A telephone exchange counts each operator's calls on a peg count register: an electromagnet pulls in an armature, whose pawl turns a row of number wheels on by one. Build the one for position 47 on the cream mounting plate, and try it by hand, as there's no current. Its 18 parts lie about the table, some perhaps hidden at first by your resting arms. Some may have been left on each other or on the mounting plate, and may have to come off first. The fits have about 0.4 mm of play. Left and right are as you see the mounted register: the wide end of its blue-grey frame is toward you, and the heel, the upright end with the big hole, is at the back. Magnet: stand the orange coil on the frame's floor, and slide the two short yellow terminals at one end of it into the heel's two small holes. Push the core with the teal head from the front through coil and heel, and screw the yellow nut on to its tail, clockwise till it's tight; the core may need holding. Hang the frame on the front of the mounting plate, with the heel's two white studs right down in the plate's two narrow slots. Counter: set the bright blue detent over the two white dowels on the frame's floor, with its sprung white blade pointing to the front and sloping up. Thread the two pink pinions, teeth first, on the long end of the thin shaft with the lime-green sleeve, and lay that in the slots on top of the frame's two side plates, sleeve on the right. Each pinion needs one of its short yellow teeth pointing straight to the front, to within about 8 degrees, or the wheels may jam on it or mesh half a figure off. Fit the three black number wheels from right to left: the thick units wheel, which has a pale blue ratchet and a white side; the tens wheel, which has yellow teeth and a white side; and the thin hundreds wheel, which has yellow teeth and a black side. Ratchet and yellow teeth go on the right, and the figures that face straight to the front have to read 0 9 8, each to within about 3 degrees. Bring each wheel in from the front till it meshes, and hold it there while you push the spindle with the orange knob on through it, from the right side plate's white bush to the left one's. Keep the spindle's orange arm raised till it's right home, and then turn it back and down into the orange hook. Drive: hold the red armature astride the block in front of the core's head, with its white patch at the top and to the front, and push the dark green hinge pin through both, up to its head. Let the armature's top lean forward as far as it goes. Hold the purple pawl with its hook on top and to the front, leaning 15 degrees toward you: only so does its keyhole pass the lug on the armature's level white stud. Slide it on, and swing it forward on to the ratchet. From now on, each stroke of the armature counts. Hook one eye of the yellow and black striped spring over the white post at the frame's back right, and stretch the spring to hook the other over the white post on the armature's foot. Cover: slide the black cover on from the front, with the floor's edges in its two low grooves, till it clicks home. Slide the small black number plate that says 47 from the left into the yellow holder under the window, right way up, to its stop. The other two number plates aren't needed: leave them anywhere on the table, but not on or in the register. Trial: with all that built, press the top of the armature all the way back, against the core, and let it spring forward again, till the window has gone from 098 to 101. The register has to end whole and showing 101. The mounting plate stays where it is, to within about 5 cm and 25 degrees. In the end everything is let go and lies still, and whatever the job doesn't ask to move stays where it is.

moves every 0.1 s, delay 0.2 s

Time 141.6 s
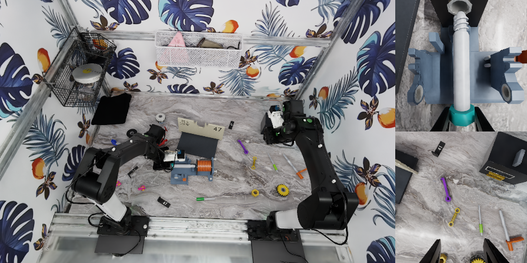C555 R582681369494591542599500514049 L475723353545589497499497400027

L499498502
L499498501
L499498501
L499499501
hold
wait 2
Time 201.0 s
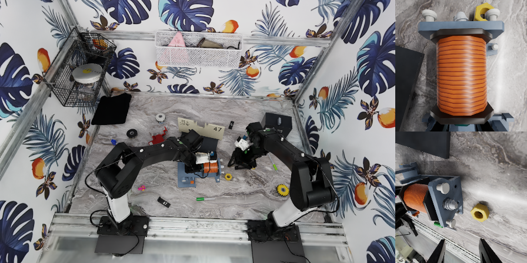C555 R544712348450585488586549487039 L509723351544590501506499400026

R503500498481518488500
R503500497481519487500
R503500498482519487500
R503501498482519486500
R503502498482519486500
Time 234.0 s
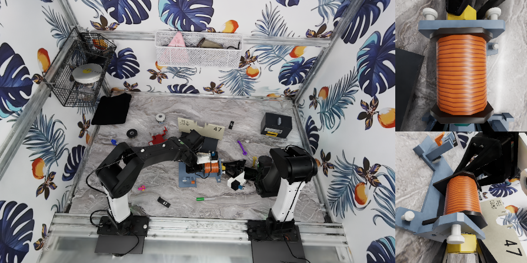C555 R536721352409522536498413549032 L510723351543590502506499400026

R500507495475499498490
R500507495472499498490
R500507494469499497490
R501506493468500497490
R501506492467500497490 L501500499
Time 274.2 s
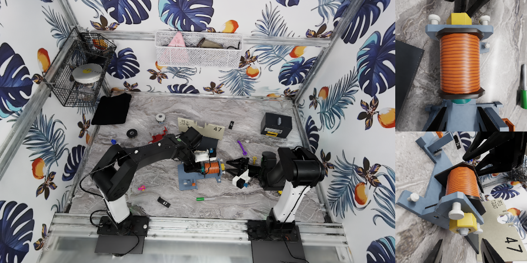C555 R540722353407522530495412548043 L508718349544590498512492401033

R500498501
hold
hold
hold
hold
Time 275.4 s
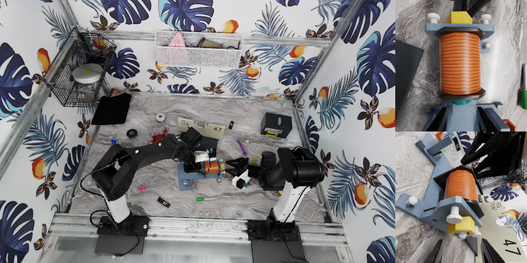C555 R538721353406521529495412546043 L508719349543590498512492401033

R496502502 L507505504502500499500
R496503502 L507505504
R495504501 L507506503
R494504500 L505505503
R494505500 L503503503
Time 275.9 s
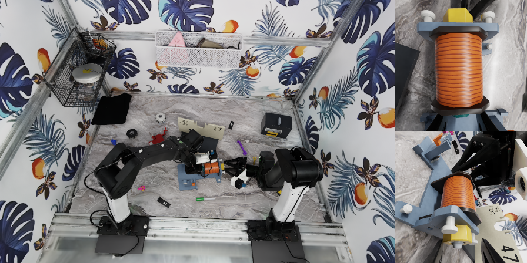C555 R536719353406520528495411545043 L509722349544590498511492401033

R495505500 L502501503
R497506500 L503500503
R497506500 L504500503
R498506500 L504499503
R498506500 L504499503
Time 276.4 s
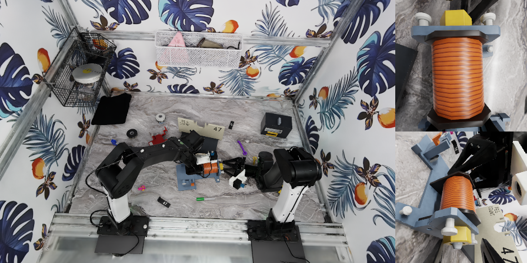C555 R535719352406520529495411545043 L509723349543590498512492401033

R498506500 L504499503
R498505500 L504499502
R500503500 L504498502
R502502502 L502498501
R502502502
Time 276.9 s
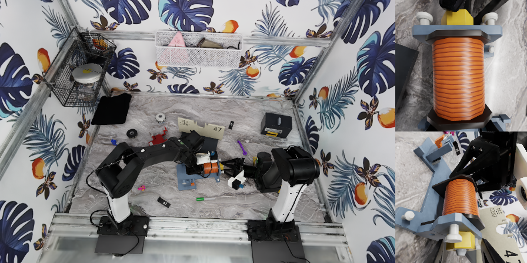C555 R534720352406520529494411545043 L510723349544590499512493401033

R502501502
hold
hold
hold
R500500500500499500460 L500499501500500501467
R500500500500499500460 L500499501500500501467
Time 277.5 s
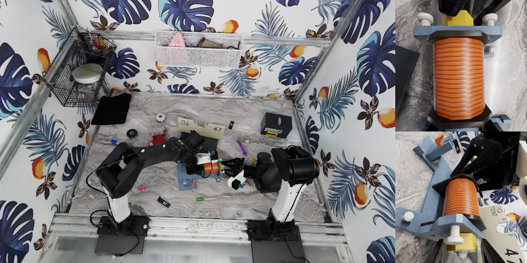C555 R534721352407521529495411546043 L510723349544590499512493401033

R500499500501499500468 L500499499499500501475
R500499500501499500468 L500499499499500501475
R500499500501499500468 L500499499499500501475
hold
hold
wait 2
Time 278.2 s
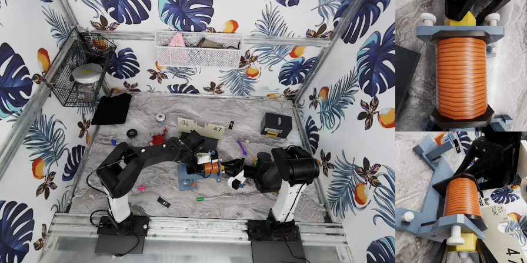C555 R534721352407521529495412547033 L510723350544590499513493401026

hold
R499500499497500500490 L500500500503500501490
R500501498494500499490 L500500502506500501490
R500501498491500499490 L500500502509500501490
R500502499489500499490 L499499502511500501490
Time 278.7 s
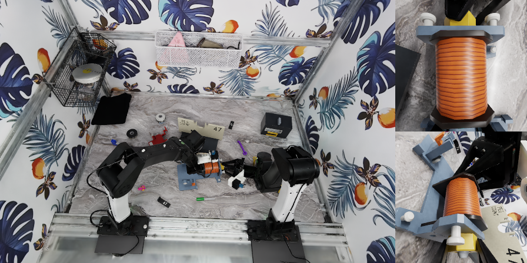C555 R535721352407521529494412547033 L510723350543590500513494401026

R500502499487501499490 L498500502512500501490
R500502499485501499490 L498501501513501501490
R500502498486502500490 L498501500510502501490
R500503498487502500490 L498502499507502501490
R500504498487502501490 L498503499505503501490
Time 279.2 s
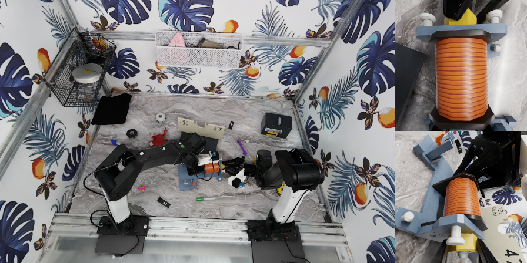C555 R535719353407524527491412547033 L511722350542590509515502401026

R500504498487502501490 L498503499505503501490
R500504498487502501490 L498503499505503501490
R500504498487502501490 L498503499505503501490
R500505498487503501490 L498503499504503501490
R500505498487503502490 L498503498503503501490
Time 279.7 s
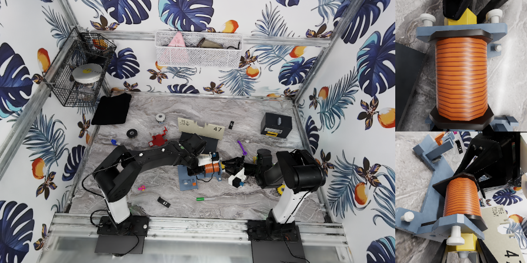C555 R535719353407524527490412546033 L511722350543590510515504401026

R500505498487503502490 L499503498502504501490
R500505498487503502490 L499503498501503501490
R500504498488503502490 L499503498501503502490
R500504498489503501490 L499502498501503502490
R500503499490502501490 L499502498
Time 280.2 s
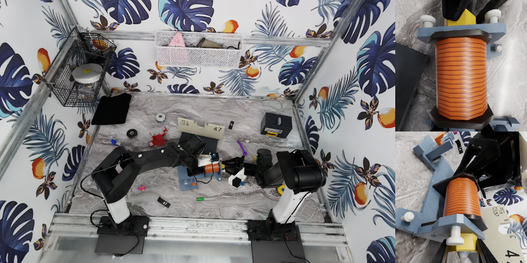C555 R535719353407525526491413549033 L511722350543589511515506401026

R500503499492502501490 L499502498
R500502500494502501490
R501501501497501501490
R501500502
R501499503503500500490
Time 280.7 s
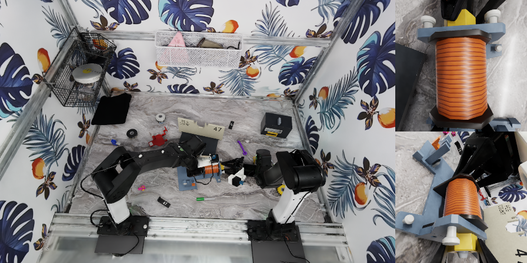C555 R534721352407526525493419558033 L510723350542590512512507401026

R500498502505500499490
R500498502506499499490
R500498502506499499490
R500498502506499499490
R500498502506500499490
R500498502506500499490 L501499502502498499490
R500498502505499499490 L501499503505498500490
R500499502505499499490 L501499504508498500490
R500499502505500499490 L501499504510498501490
R501499502504500499490 L501499504512498501490
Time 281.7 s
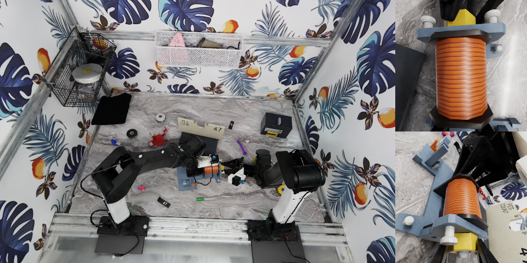C555 R534721352407526525494420560033 L510723350541590513512509401026

L501500503512499501490
L501501503510499501490
R501501502 L501502503507500501490
R501501502 L502502503504500501490
R501501502 L501502503504500500490
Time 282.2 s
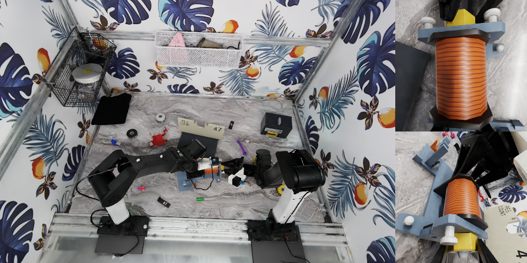C555 R534720352406525524493418557033 L510722349540589521512517402026

R501501502 L502502503504500500490
L502502503504500500490
L501502503503500500490
L501502503503500500490
L502502503503500500490
L501502503503500500490
L502502502503500500490
L501502502503500500490
L501502503503500500490
L501501502
L501501502
R500500501501501500514 L501502501500500499514
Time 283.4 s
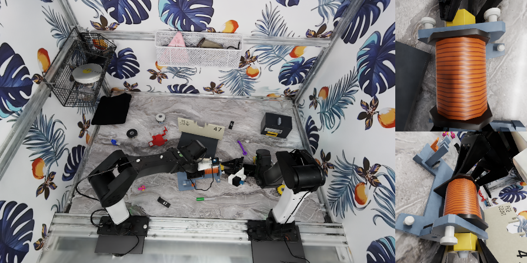C555 R534720352406525524493419558033 L510723349540589522512518402026

R500500501501501500511 L501502499496501499508
R500500501501501500509 L501502500495500498506
R497495495501496503500 L500499504492496497500
R495494491501494504500 L500498504491494496500
R495494490500493504500 L500497504492493496500
R500495490500493504500 L499497503492492496500
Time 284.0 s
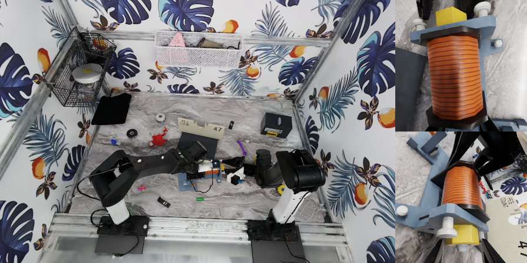C555 R536722354409530530493419558043 L510724349539590521505521402034

R505496492500494503500 L498498502492492496500
R508496494500495503500 L494491499491492497500
R507495495501495503500 L490485497491492497500
R508494495499496503500 L486478494490492498500
R510494496498497503500 L484472493490492498500
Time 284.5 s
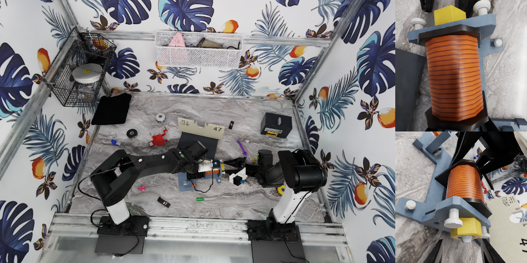C555 R538723353409530528492420560043 L510724349539590520504520402034

R511493497495500502484 L490472497489491498537
R510492496493502502484 L497475501488490498537
R508492496492504501491 L501480504487489498520
R508494497491505501500 L502485504486488499500
R512496497487509499500 L509492508483487501500
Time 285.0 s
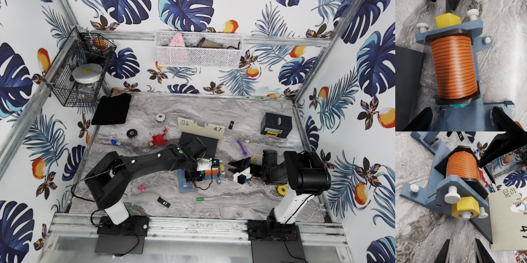C555 R544723354410532531495424564027 L509716347537592515502515401070

R516498497483513498500 L517494513481486503500
R518498496481515498500 L514494513485486501500
R519501494479516498500 L504495507488487499500
R519503493478516498500 L494495499490488499500
R519504493478516498500 L494494501492488498500
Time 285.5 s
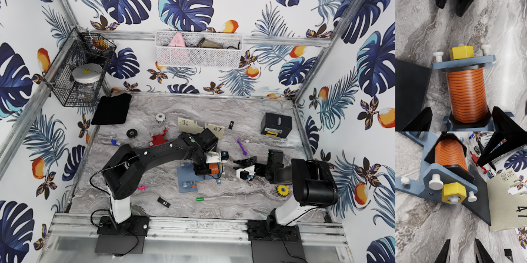C555 R550721355417540540504433574027 L516715350533594507504506400071

R519504493478516497500 L496493503493488498500
R519503494478516497500 L496493504493488497500
R519500496479517497500 L497493504493488497500
R520498498481517497500 L497493505495489497500
R520498499481517497500 L498494505496491498500
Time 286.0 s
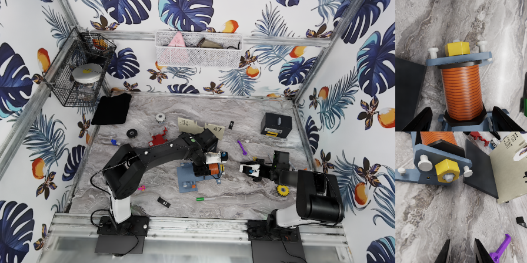C555 R558722354429554545518452586027 L515715349533594504506502400071

R520498499481517498500 L499496502498494499500
R520498499481517498500 L500497501499497499500
R520497498481517497500
R520497497482517497500
R520496498482518497500
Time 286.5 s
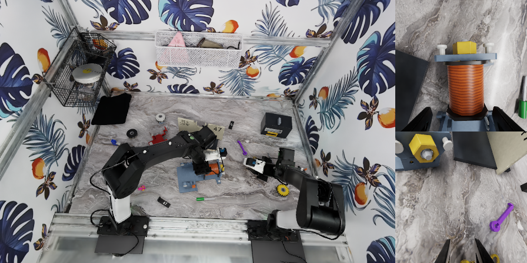C555 R567723355442567546535469589027 L515714350534594503514499401071

R520496497482518497500
R520496498482518497500
R520495498483518497500
R520496497483518497500
R520497496482518497500
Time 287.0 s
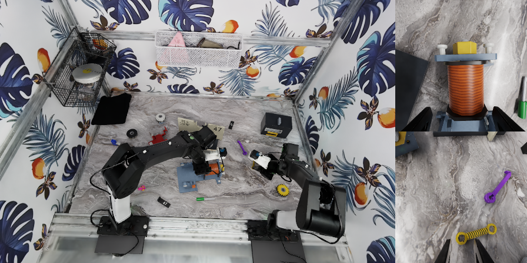C555 R575722356456579542552484584027 L515714350534594503514498401071

R520498496482518498500
R519499496481518498500
R519499495481518497500
R518498495481518497500
R519498494481518497500
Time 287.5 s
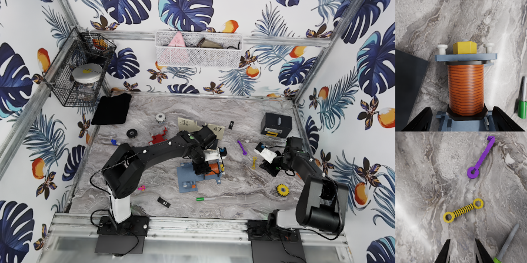C555 R584721356469589534569497573027 L515714350534594503514498401071

R519498494482518497500
R519498493481518497500
R518498494482518497500
R518497494482518497500
R518497494482518497500
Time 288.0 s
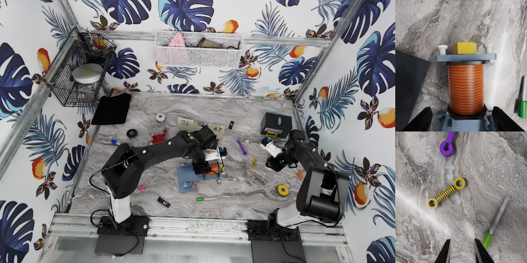C555 R592720357480596520583506556027 L515713350534594504514499401071

R518497494482517497500
R517497494483516498500
R514497493484515498500
R511497492486513499500
R507497493488510499500
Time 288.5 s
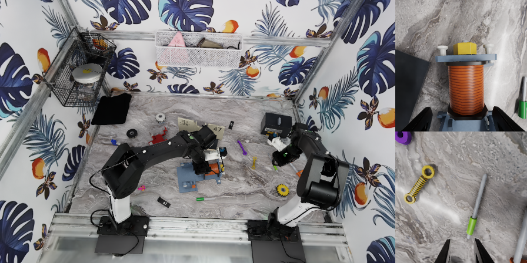C555 R600720358487599505593511536027 L515713350534594504514499401071

R506497494490509499500
R506497495491508500500
R507497496492507500500
R505497496493506500500
R502497496494504500500
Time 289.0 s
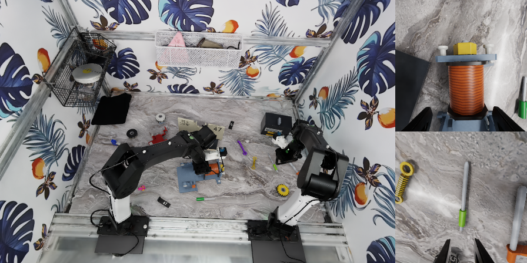C555 R604720358489599496596511525027 L515713350534594504514499401071

R499498495495503501500
R498498496496502502500
R497498496497501502500
R497498497
R497498497
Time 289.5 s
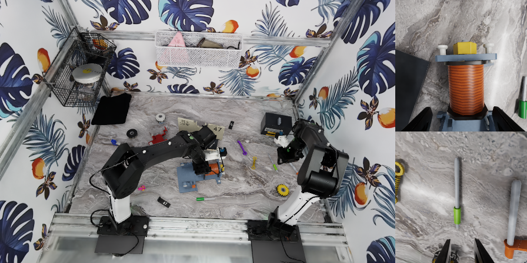C555 R605720357490599493597512521027 L515713350534594504514499401071

R498499498
R498499499
hold
hold
hold
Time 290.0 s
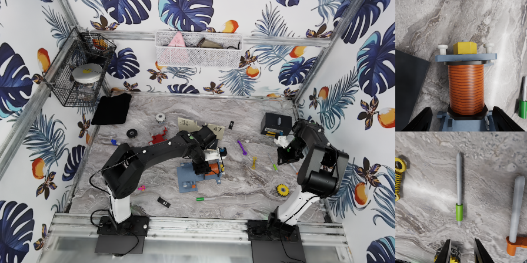C555 R605719356489599491597513521027 L515713350534594504514499401071

hold
L506508499500498500500
L511514499
L515518498500497499500
L513518498
L511522496
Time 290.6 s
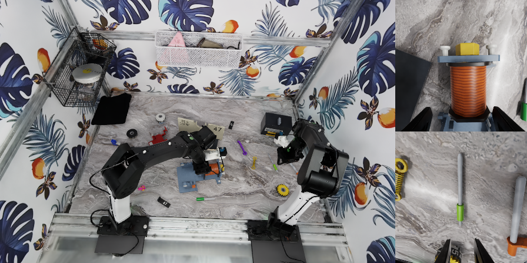C555 R604719356488599491597513521027 L516714351536593506516501401071

L509522496
L508522496
L507520496498500502500
L506519496498500502500
L506519496498500502500
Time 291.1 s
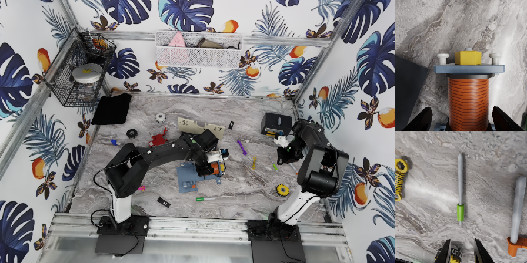C555 R604719356488599491597513521027 L518718351536593507517501401071

L506520495497500502500
L505520494497500503500
L504517494497500503500
L504514494497500502500
L503512495
